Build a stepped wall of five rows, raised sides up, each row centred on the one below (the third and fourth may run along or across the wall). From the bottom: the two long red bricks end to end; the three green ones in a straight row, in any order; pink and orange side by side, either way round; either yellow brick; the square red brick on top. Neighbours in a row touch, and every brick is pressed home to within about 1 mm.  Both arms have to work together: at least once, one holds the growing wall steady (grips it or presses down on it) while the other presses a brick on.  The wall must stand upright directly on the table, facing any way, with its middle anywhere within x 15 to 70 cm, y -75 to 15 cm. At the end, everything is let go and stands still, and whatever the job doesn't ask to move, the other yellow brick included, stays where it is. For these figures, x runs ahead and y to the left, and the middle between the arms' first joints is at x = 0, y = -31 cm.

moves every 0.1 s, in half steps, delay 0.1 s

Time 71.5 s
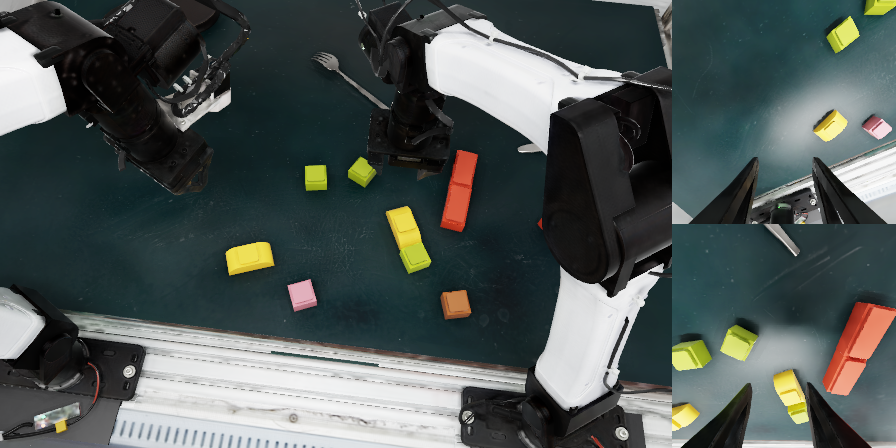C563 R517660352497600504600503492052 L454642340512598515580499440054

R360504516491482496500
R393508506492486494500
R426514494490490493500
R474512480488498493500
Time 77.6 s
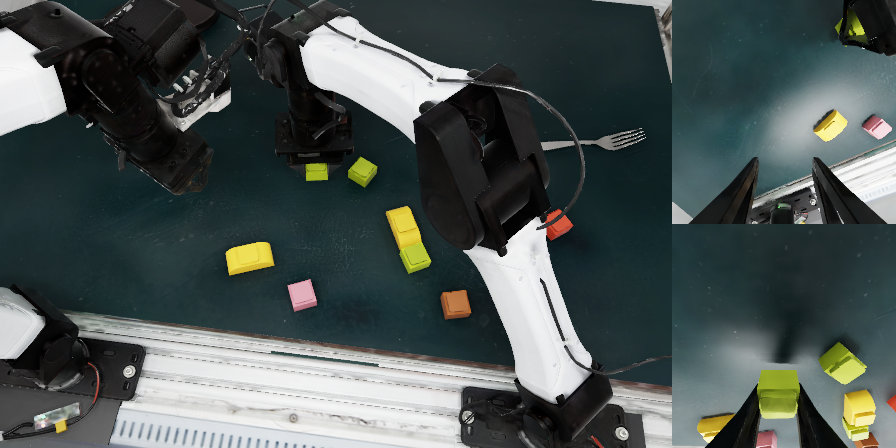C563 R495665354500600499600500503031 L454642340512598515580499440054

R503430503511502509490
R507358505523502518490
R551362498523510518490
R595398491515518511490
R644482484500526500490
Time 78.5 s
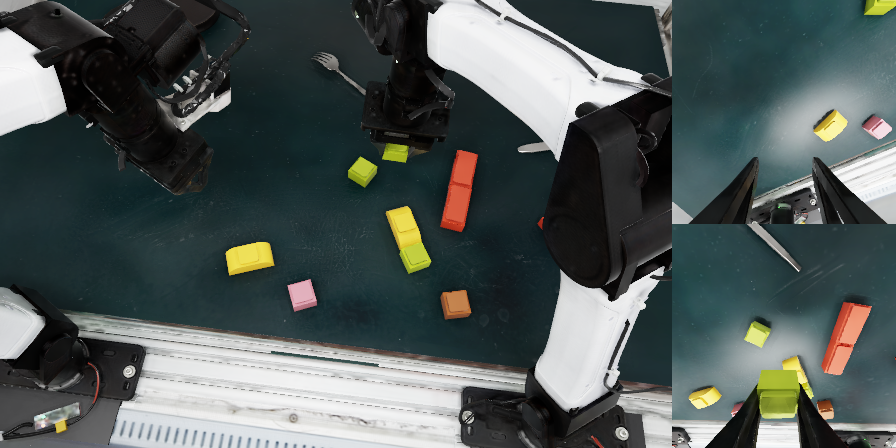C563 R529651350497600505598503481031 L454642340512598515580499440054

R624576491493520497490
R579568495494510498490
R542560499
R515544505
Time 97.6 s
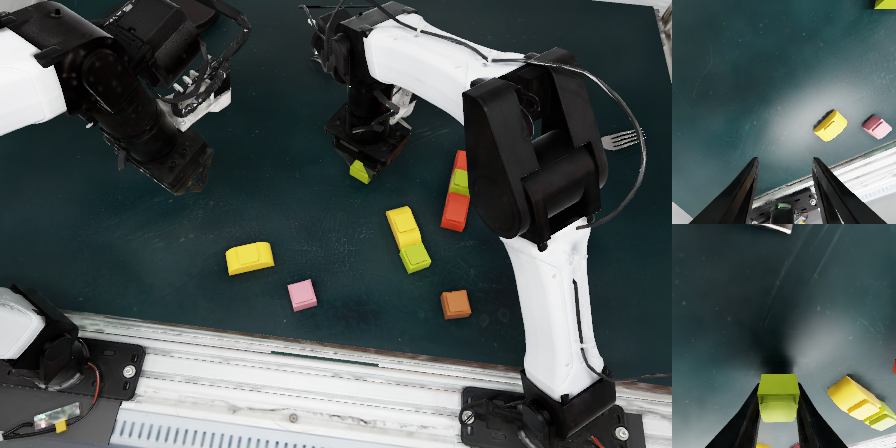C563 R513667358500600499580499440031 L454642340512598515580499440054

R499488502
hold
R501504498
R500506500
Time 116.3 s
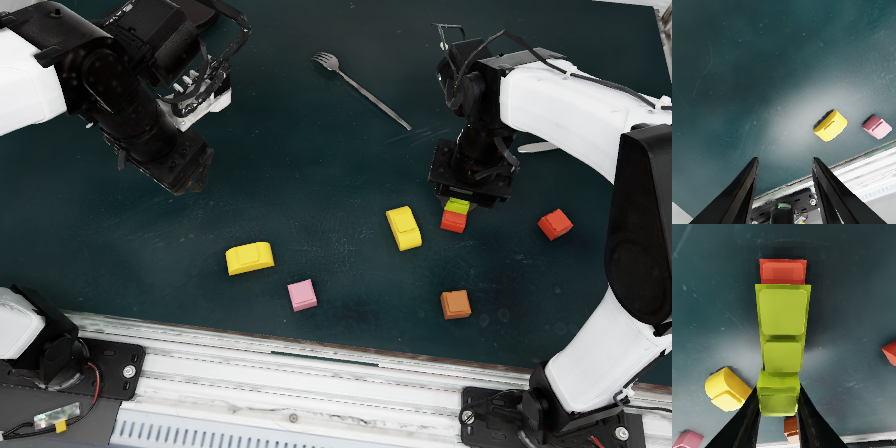C563 R546664340499600501596502472031 L454642340512598515580499440054

R505500498
hold
hold
hold
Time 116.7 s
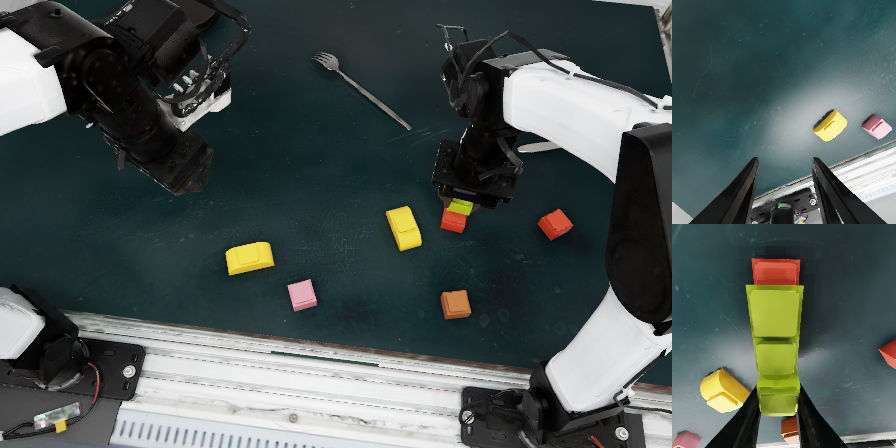C563 R546665339499600501596501472031 L454642340512598515580499440054

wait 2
R501498503
R500498504
R499504506
R498508506500500500490
R498512506
R498516506498500499490
R498518504496500498490
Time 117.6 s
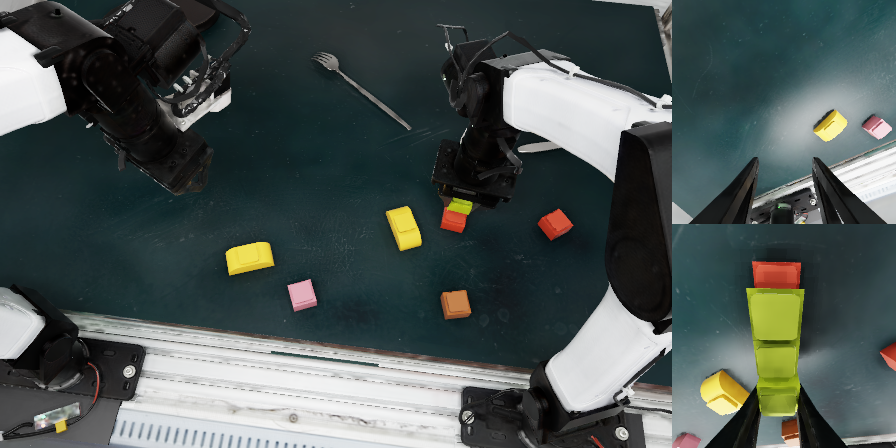C563 R546665340499600501596501472031 L454642340512598515580499440054

R498520504
R500524500492500499490
R502534496488500497490
R503544493485498495490
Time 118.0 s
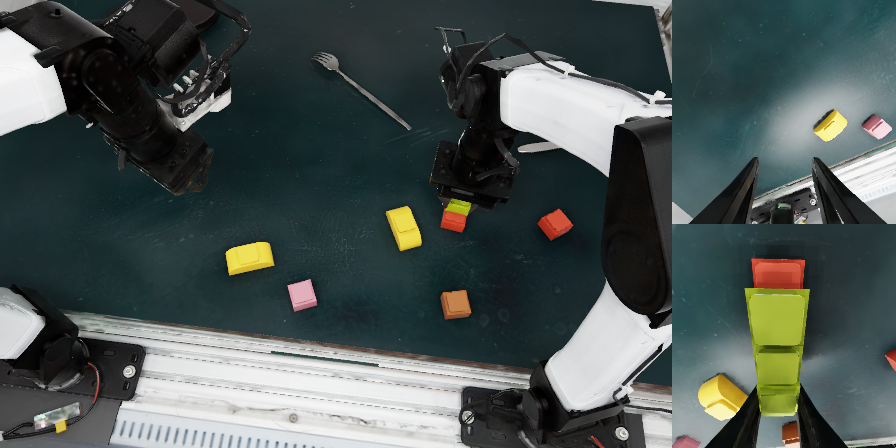C563 R546666340499600500596501472031 L454642340512598515580499440054

R504554486481498494490
R505554485483500495490
R504548486487500494490
R504524491494500498490
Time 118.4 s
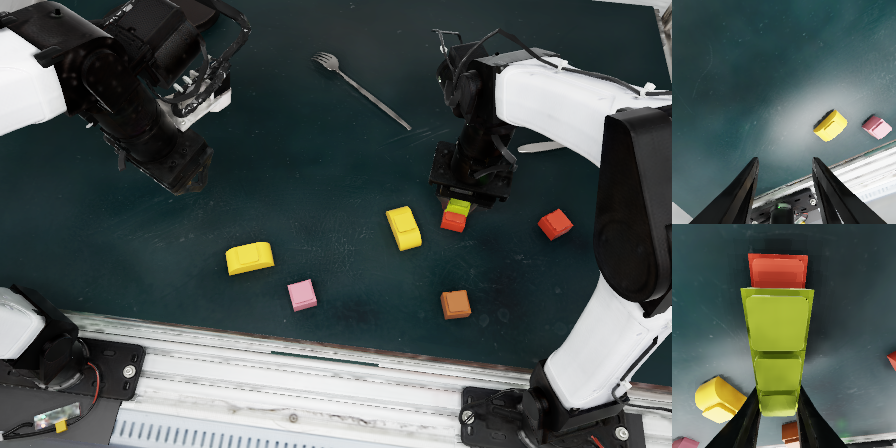C563 R546667340499600497596500472031 L454642340512598515580499440054

R502504496503500499490
R502504496
R502506496
R501506498
R501504498
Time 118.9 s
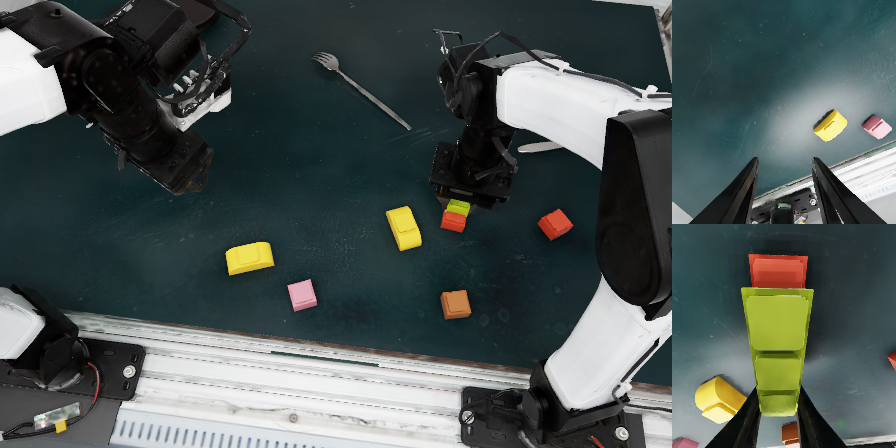C563 R546667340499600498596500472031 L454642340512598515580499440054

R501506498
R501506498
R501506498
R503506499
R503504499
R503504497
R502504496
R502504496
R501504498
R503498499498500499522
R501492498500500500522
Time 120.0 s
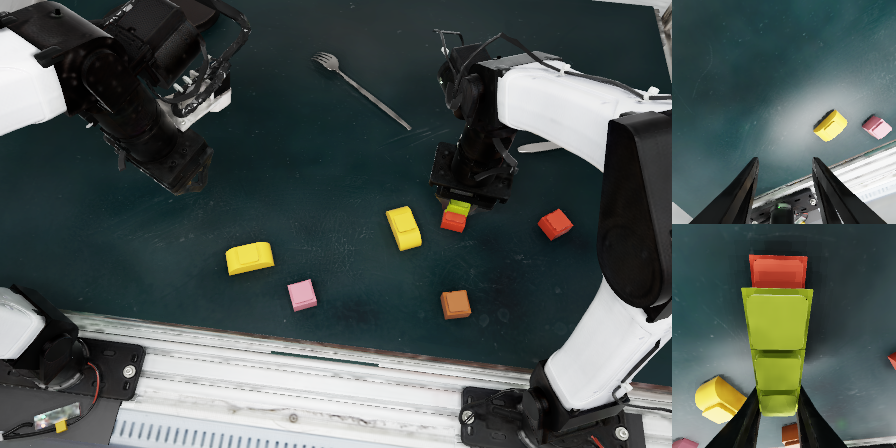C563 R546667340499600499596501472032 L454642340512598515580499440054

R500476500500500500520
R499458502
R497404501516498503500
R494350504534496508500
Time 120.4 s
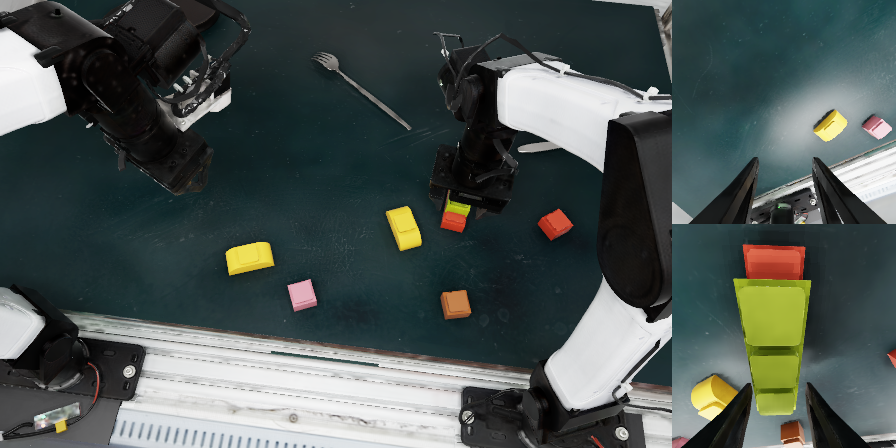C563 R546666339499600497596500472051 L454642340512598515580499440054

R490356463535484509500
R489390421528472506500
R484464367507458499500
R485520334488450493500
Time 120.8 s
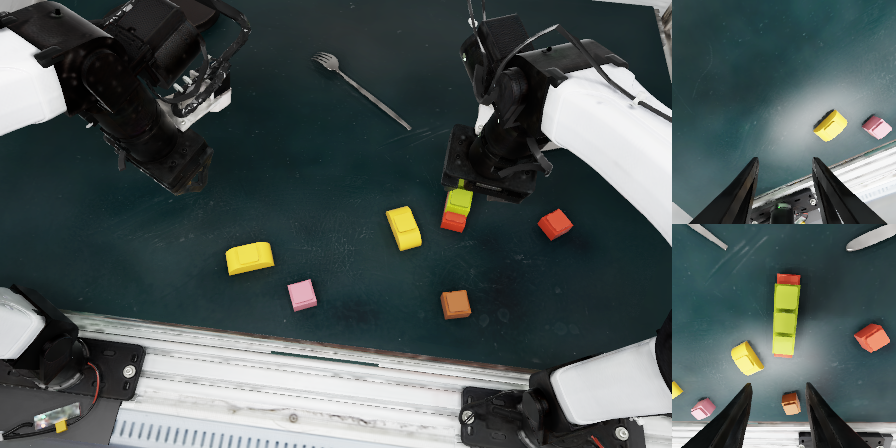C563 R544648330494598516598509483051 L454642340512598515580499440054

R490554343477452488500
R492564362473456486500
R497554411481470489500
R499538452492482494500
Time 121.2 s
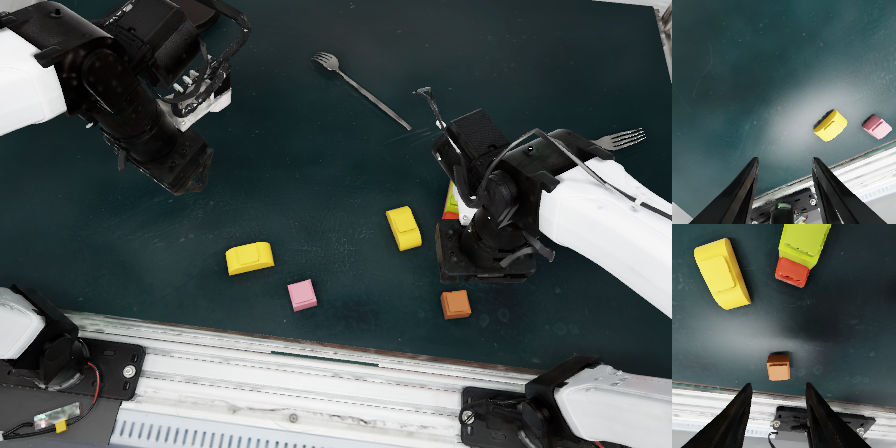C563 R543660305499600499600501508051 L454642340512598515580499440054

R498510490502494501500
R493496506506498502500
R493488510507498503500
R494486508506498502500
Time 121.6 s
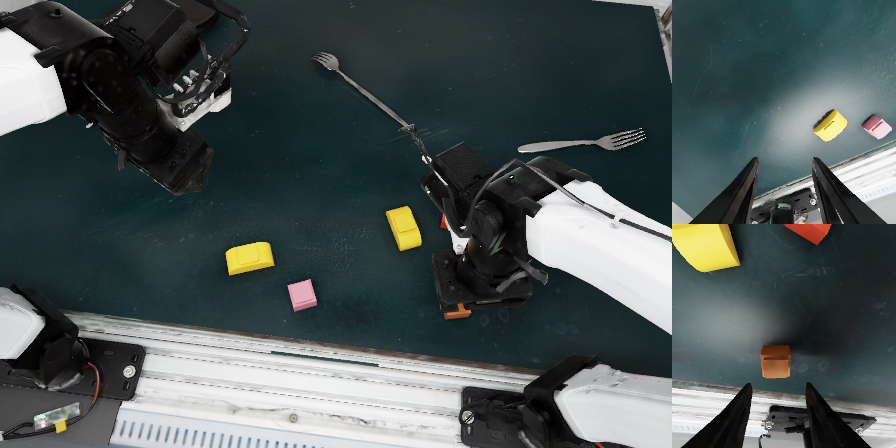C563 R543663303500600498600500509051 L454642340512598515580499440054

R495486507
R496486505
R496486505
R498488506
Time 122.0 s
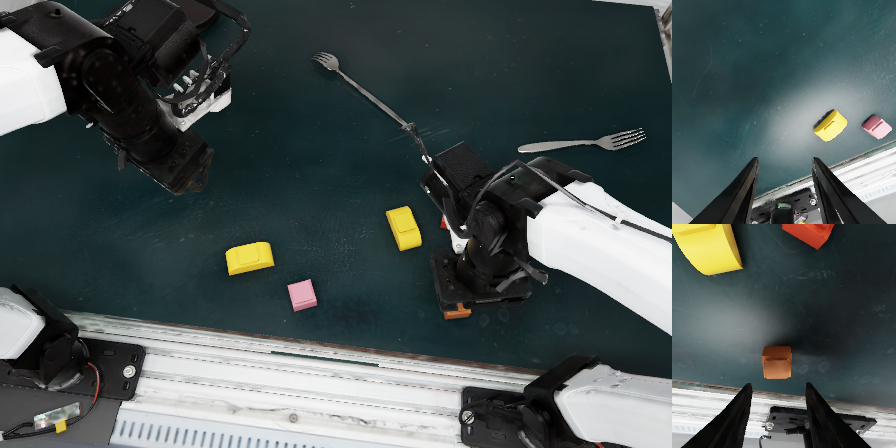C563 R543662303499600499600501510051 L454642340512598515580499440054

R498490504
R498494504
hold
hold
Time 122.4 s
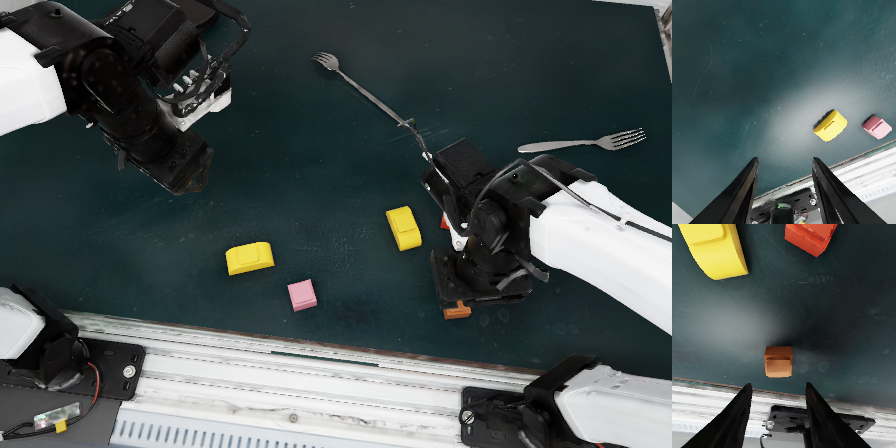C563 R543661304499600500599501510051 L454642340512598515580499440054

hold
hold
R498528499
R497556501
R498570499
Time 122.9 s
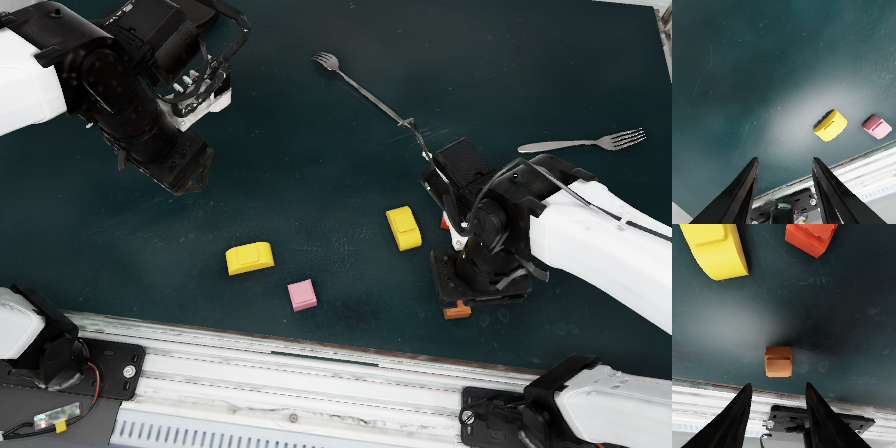C563 R542663304499600501599501511051 L454642340512598515580499440054

R502572496
R497546503
R495528507
R497518503
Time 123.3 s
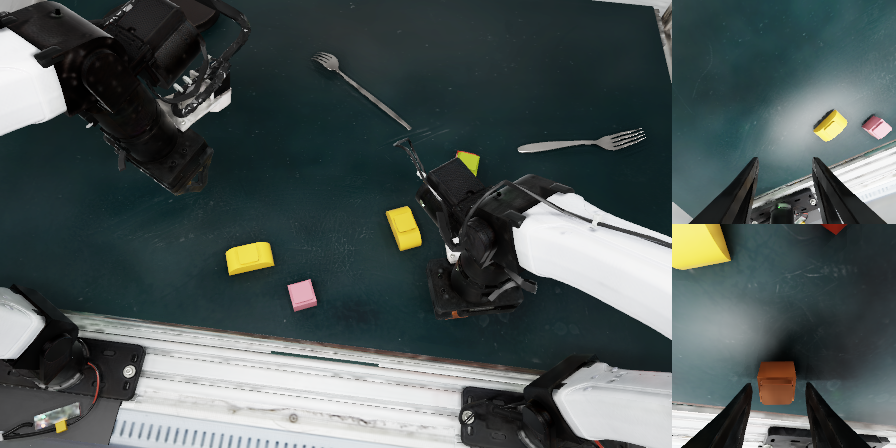C563 R542670304499600500599501511051 L454642340512598515580499440054

R501516498
R503516493
R506516492
R504514491
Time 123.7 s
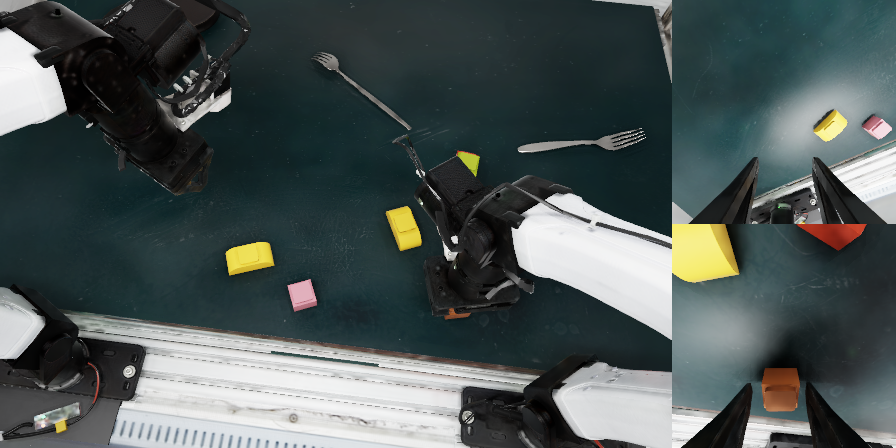C563 R542671304499600501599501511051 L454642340512598515580499440054

R502508494
R501504498500502500460
R500500500500502500460
R500500500500502500466
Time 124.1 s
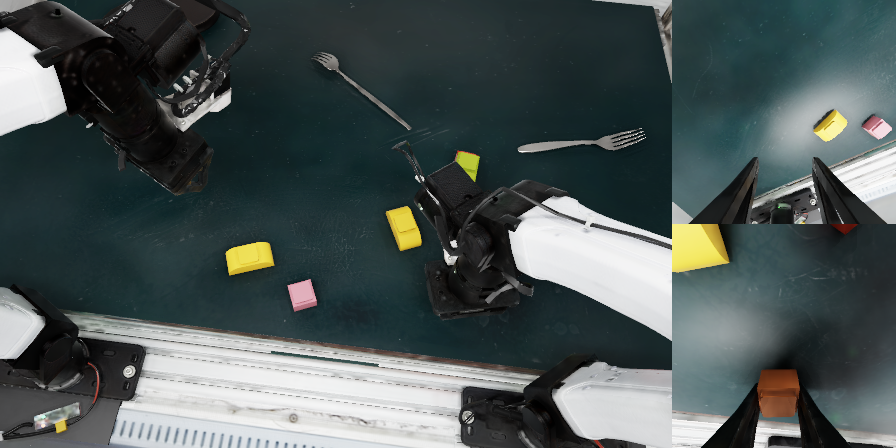C563 R542672304499600500599501511029 L454642340512598515580499440054

R500500500500502500472
R500500500500502500472
R500500500500502500472
R500488500
R500476500
R500460500
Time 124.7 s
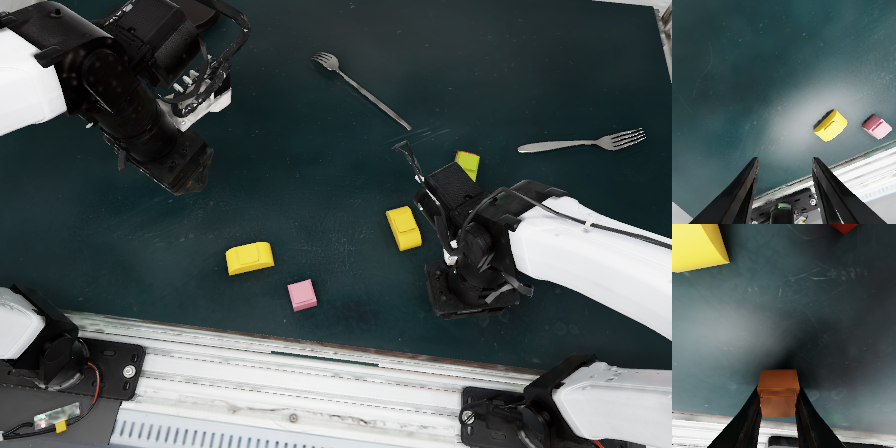C563 R543672304499600500599501511029 L454642340512598515580499440054

R500446500
R498452504
R499466502
R502482496
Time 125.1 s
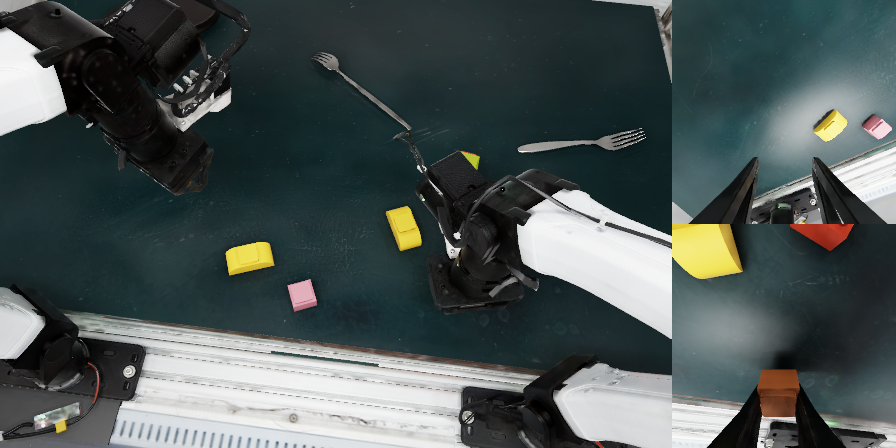C563 R542667304499600500599501511029 L454642340512598515580499440054

R501486498
R499486502
R498486504
R498486506
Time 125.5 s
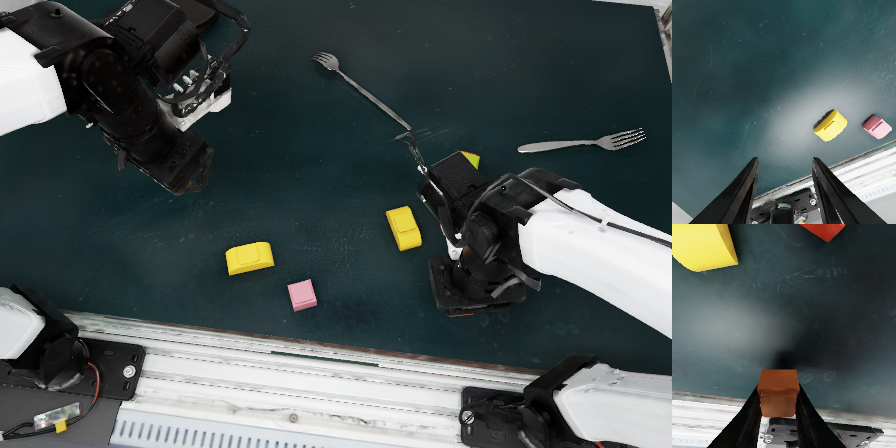C563 R543666303500600499599500511029 L454642340512598515580499440054

R498490506
R499494502
hold
hold
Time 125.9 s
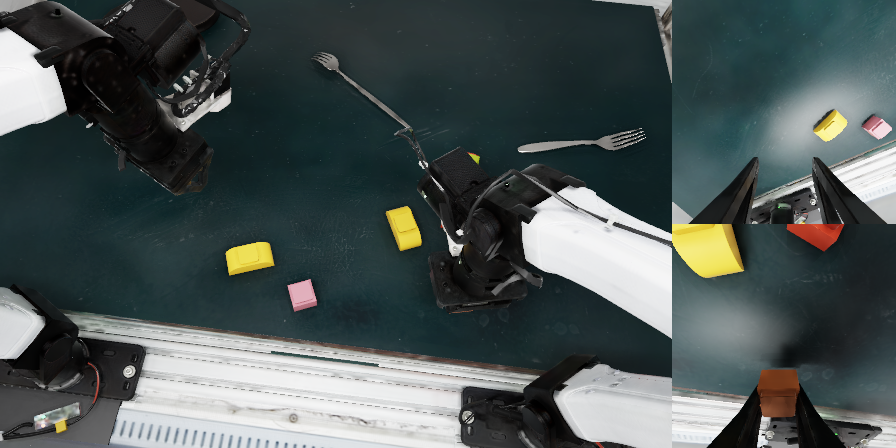C563 R543665304499600500599501510029 L454642340512598515580499440054

hold
hold
R501476529500506500490
R502452555501514503490
R505440609501528503490
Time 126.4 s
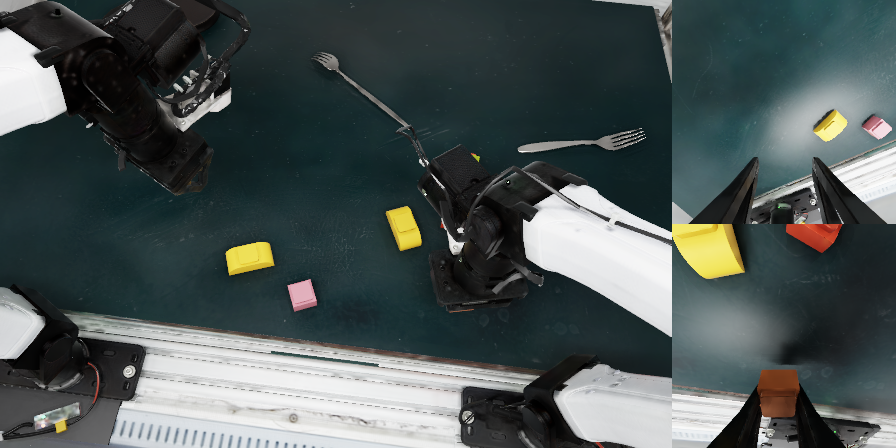C563 R542661307498600502600501507029 L454642340512598515580499440054

R511446640500536500490
R514476654494540499490
R514502654494542499490
R511522620494534499490
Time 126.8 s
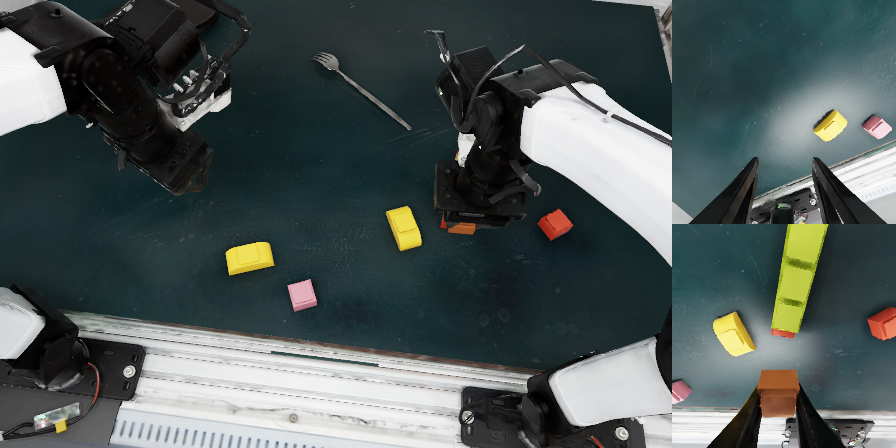C563 R544653334498600504599502485029 L454642340512598515580499440054

R508530586496528500490
R508528543497516501490
R509524524499510502490
R510522513
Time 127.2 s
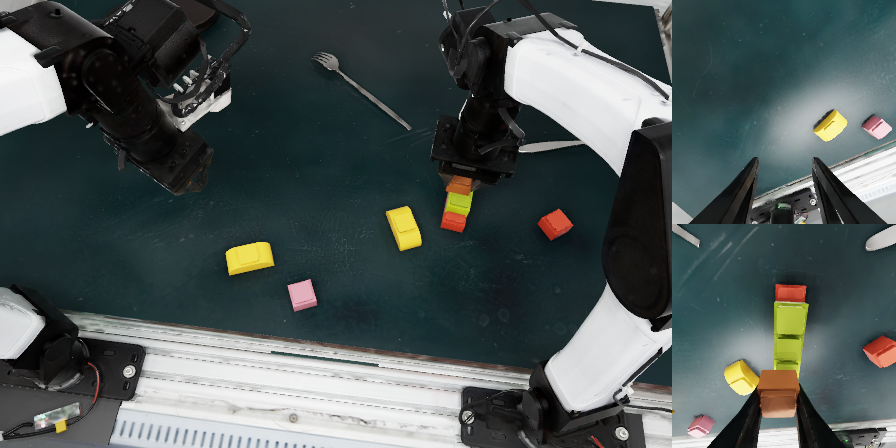C563 R545656344499600503597502474029 L454642340512598515580499440054

R509522508
R507524505
R507526503
R504526500
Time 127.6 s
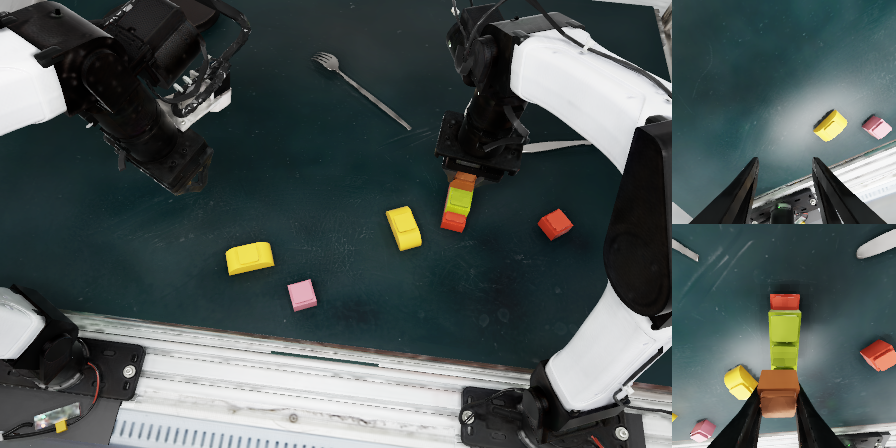C563 R546656346498600505596503472029 L454642340512598515580499440054

R503526499
R502526496494498499490
R502526494494498499490
R502524494494498499490
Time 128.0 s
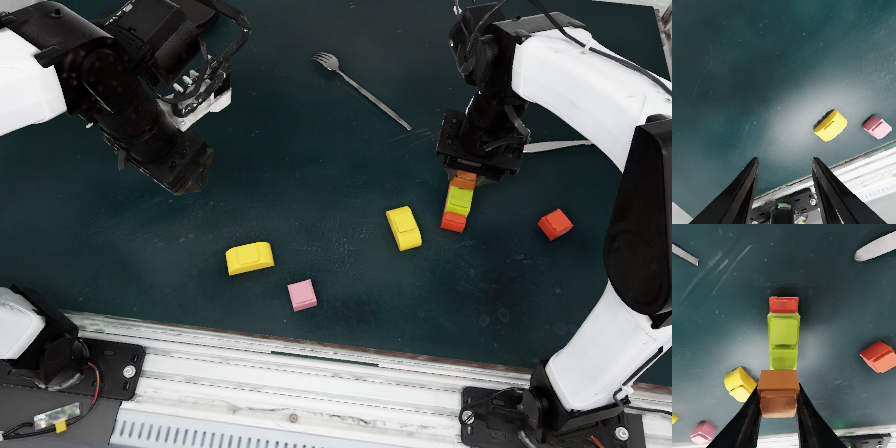C563 R547657346498600505596503472030 L454642340512598515580499440054

R502524494494498499490
R502522494
R502514496
R500506500
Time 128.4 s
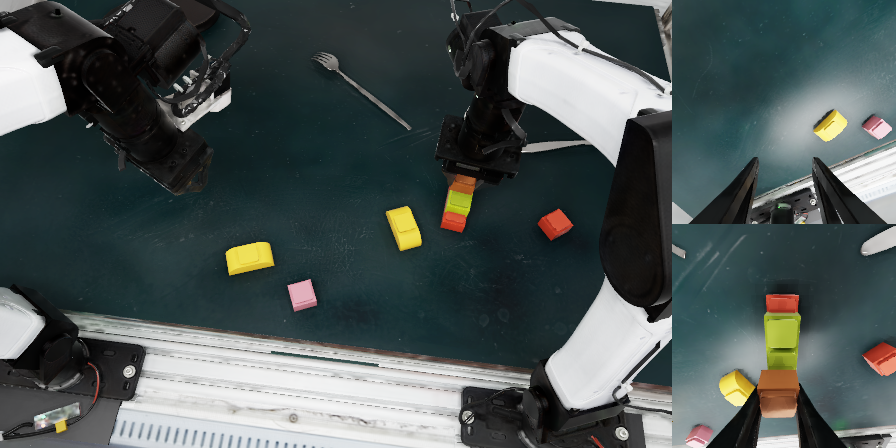C563 R547660345499600502596501472030 L454642340512598515580499440054

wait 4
R501500498
R503500497
hold
hold
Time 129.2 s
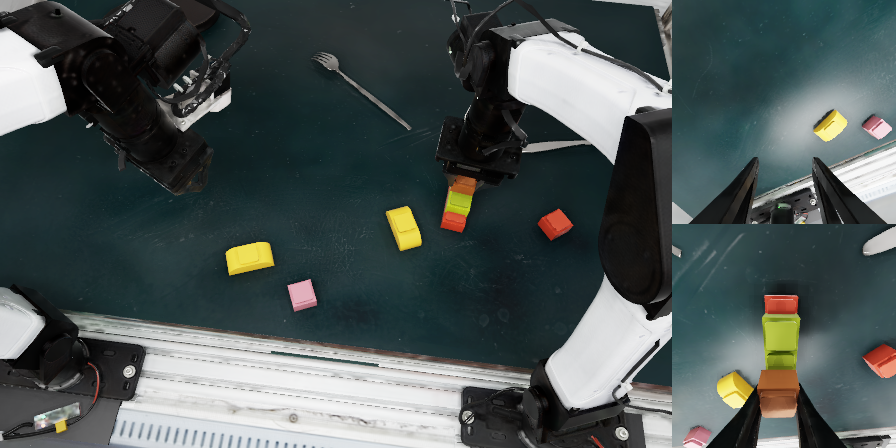C563 R547660345499600502596501472030 L454642340512598515580499440054

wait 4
R498502499498500499490
R499506497
R499510497496500498490
R499514497
R499516497494500499490
R499520497492500499490
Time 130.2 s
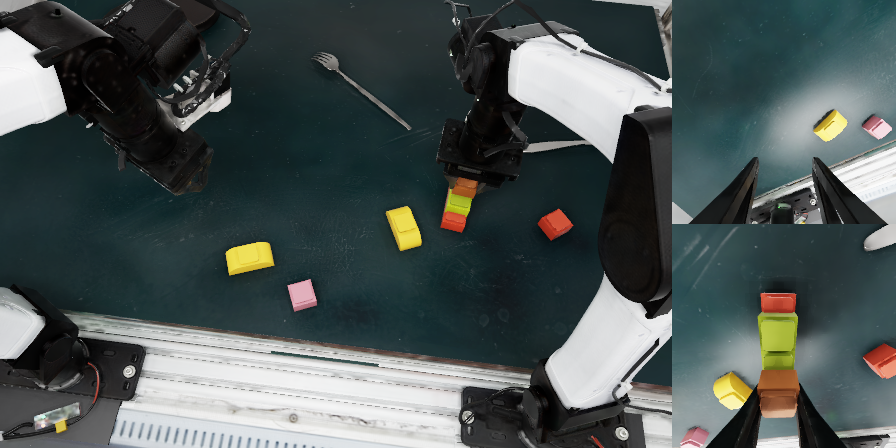C563 R548661345499600500596501472030 L454642340512598515580499440054

R501528494488500497490
R501538492485500495490
R501550487480500496490
R503562482478500495490
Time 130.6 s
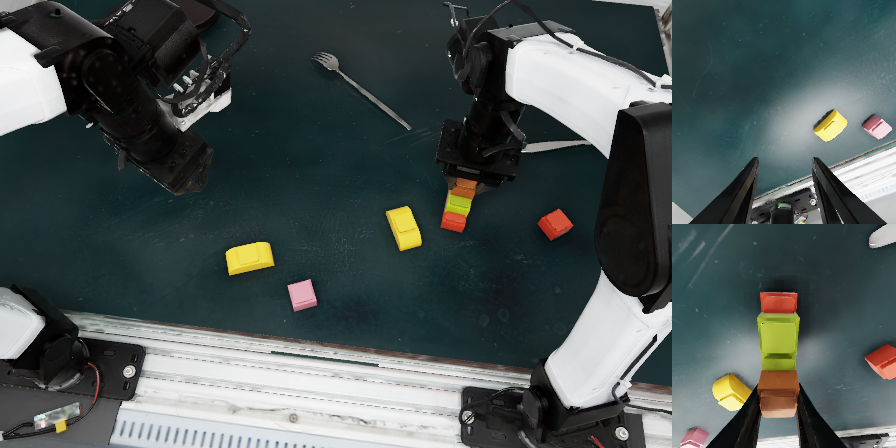C563 R547662345499600498596500472030 L454642340512598515580499440054

R503554482480500496490
R503554482483500495490
R503528488493500497490
R502504494501500498490
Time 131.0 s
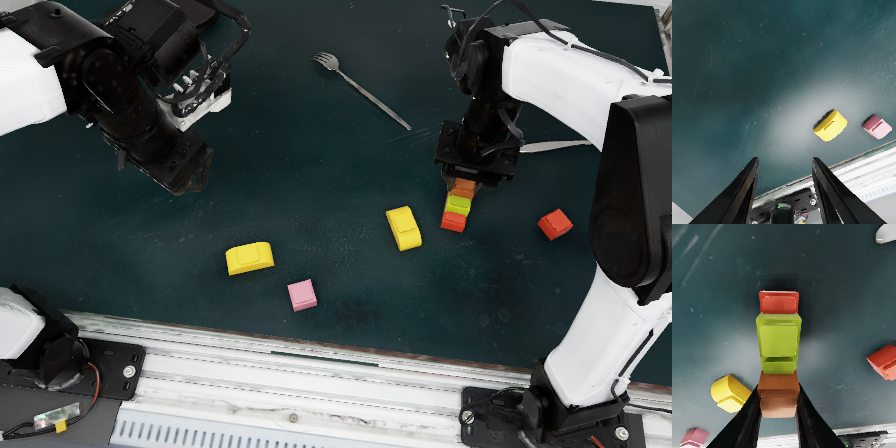C563 R547662345499600497596500472030 L454642340512598515580499440054

R502504494
R502506494
R502506496
R502506496
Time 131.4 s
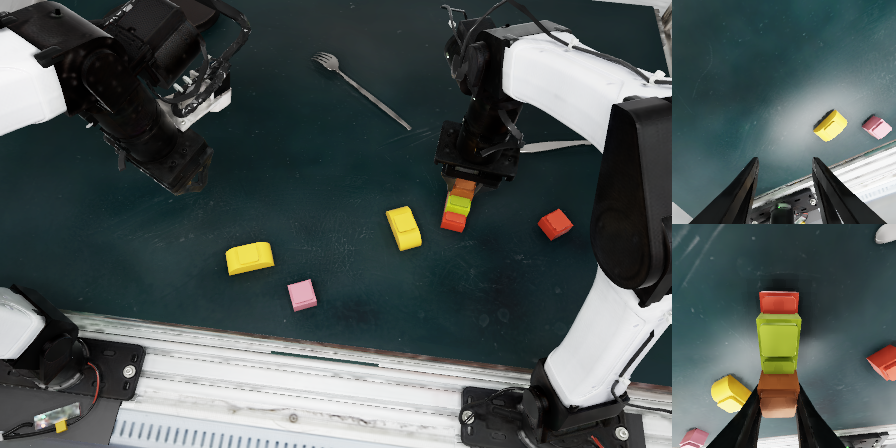C563 R547662345499600498596500472030 L454642340512598515580499440054

R502506496
R502506496
R502506496
R502506496
R502506496
R503506497
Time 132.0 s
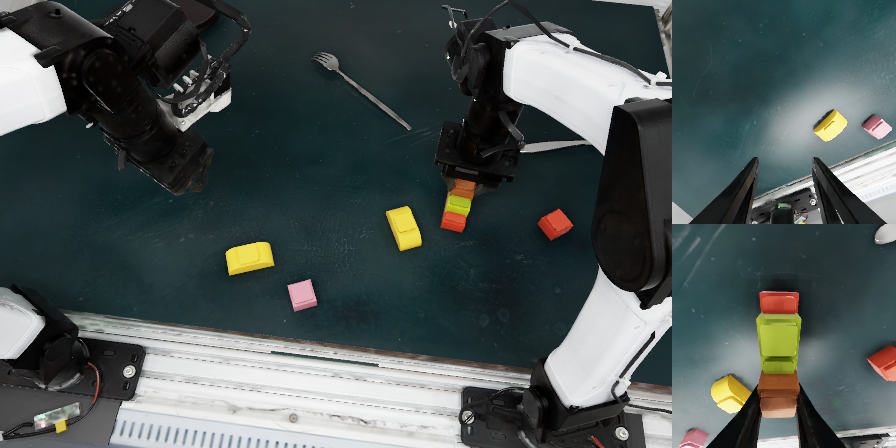C563 R547662345499600498596500472030 L454642340512598515580499440054

R503504497
R503504497
R503504497
R503498499498500499524
R501492498500500500524
R500476500500500500521
R498456504
R498432506504500500500
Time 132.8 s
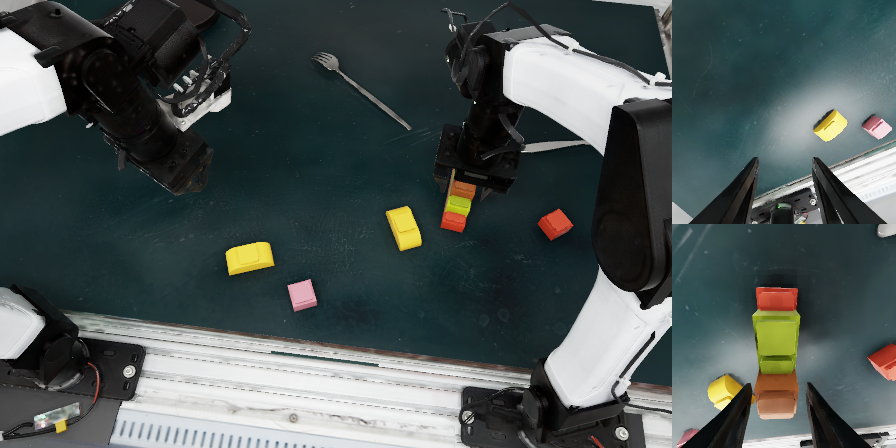C563 R548663343500600496596499472052 L454642340512598515580499440054

R497410512510500502500
R475416498512494503500
R455426478512488503500
R410452446506474501500
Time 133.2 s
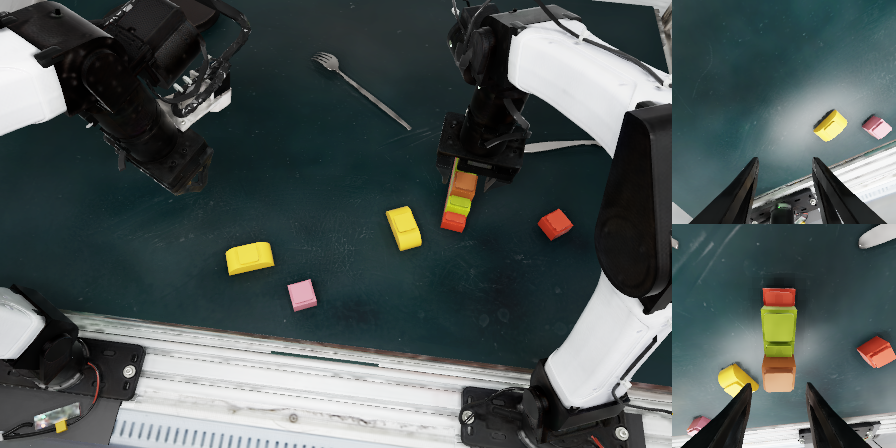C563 R545655343499600498597500475052 L454642340512598515580499440054

R378478425500466500500
R361490407498464499500
R361488407500464500500
R362480412505468504500
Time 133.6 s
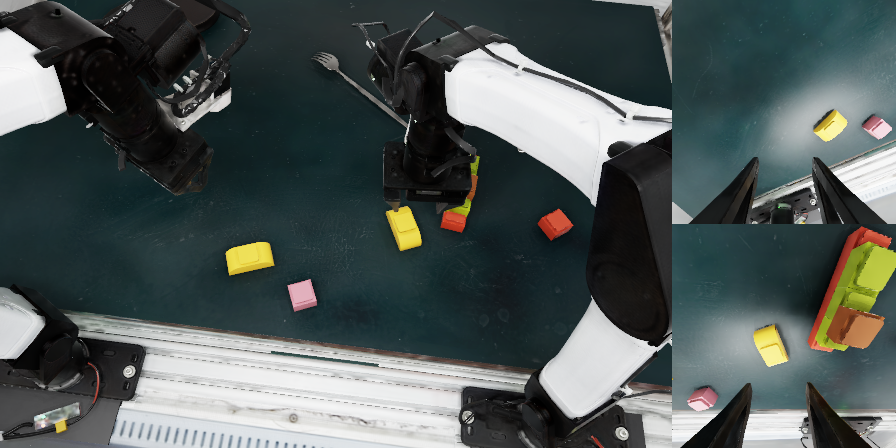C563 R523655329501600497600499500052 L454642340512598515580499440054

R362478416507468505500
R361502418506470507500
R354524424506470507500
R377538447504478506500
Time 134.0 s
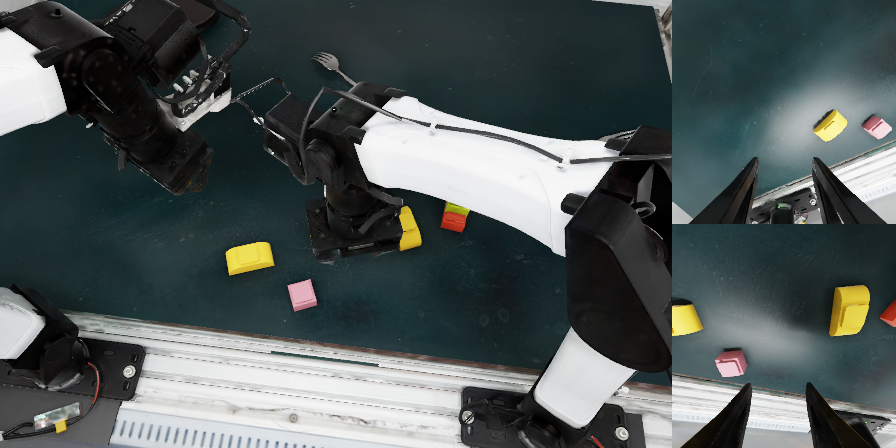C563 R502658312502600498597498523052 L454642340512598515580499440054

R400536465505486509500
R435510494506496511500
R457488510508502512500
R470478513506504511500
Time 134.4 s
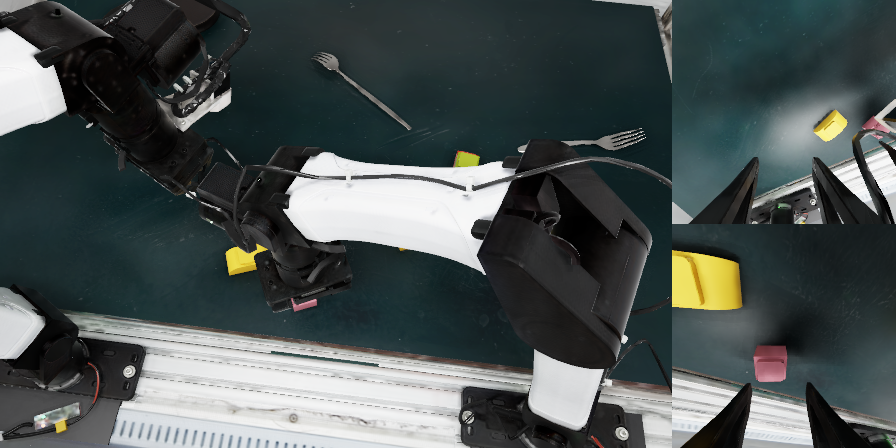C563 R493665306503600498595498531052 L454642340512598515580499440054

R475478513505502509500
R478478515503502508500
R479478513503502508500
R483482508502502505500
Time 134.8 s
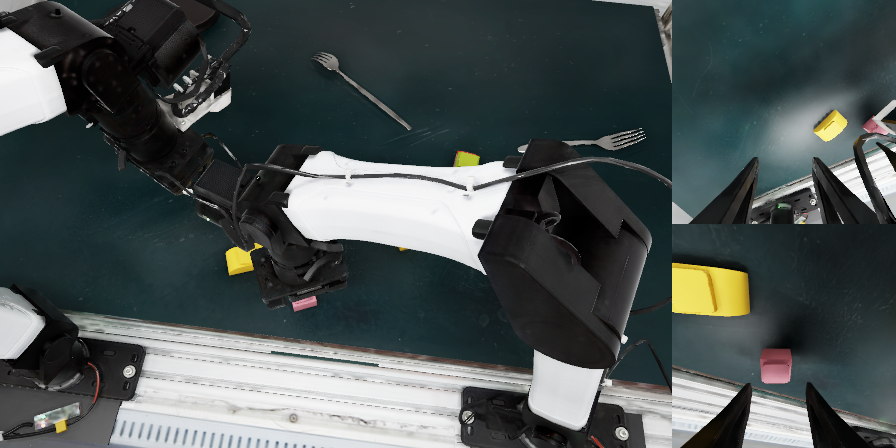C563 R490663307500600499595500530052 L454642340512598515580499440054

R495492502
hold
hold
hold
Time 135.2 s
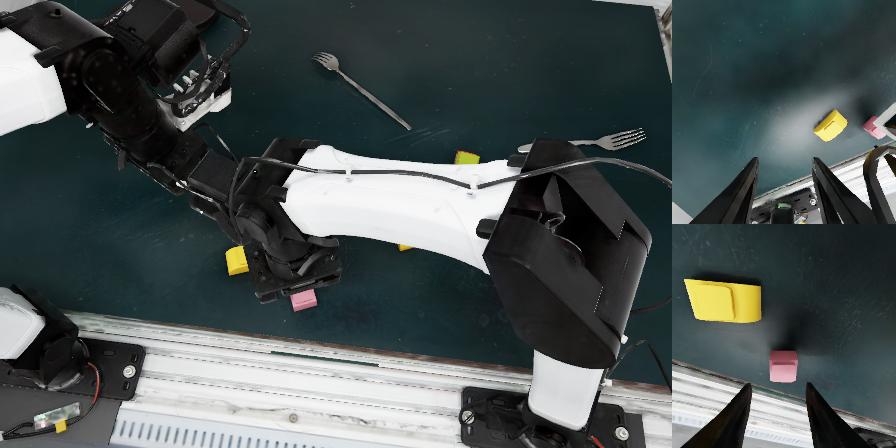C563 R489662308499600500596501530052 L454642340512598515580499440054

hold
hold
hold
R502524501500502500500
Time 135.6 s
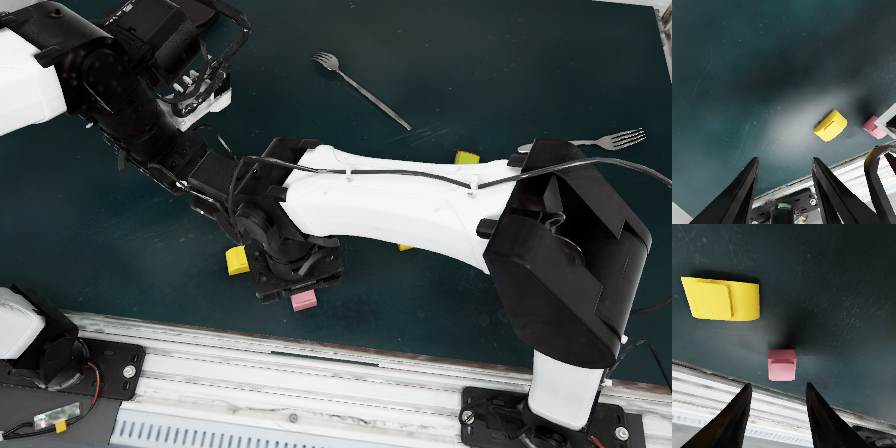C563 R490662308499600500596501529052 L454642340512598515580499440054

R506548502500504500500
R506562501
R509568500
R501546503
R498526506
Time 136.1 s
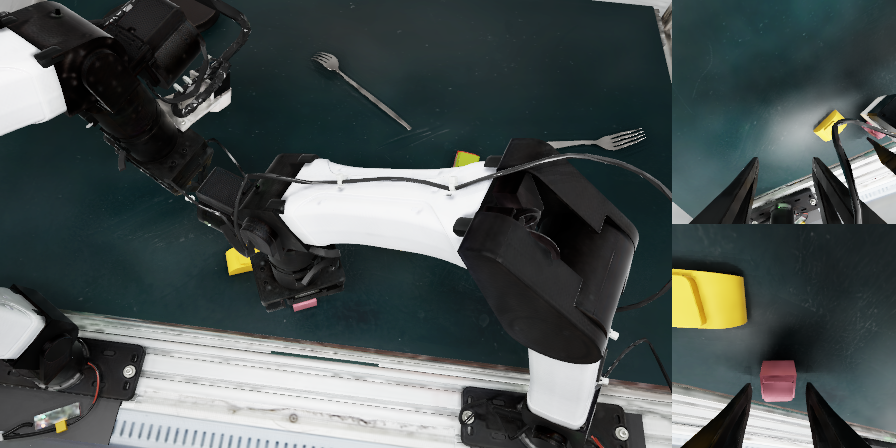C563 R491670307501600499596499528052 L454642340512598515580499440054

R498512506
R501510503
R506510501
R507510499
